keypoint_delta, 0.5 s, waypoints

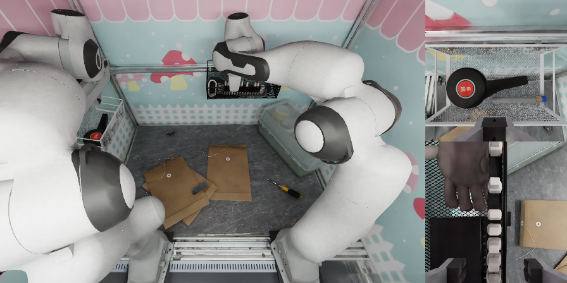R 89 468 737, 2 99 15, 0 15 -99, 52. L -433 410 530, -24 97 -1, 2 1 100, 0. Camera 887, -1 78 63, 100 1 0

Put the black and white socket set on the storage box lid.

R500499502500508448500492552 L500500500
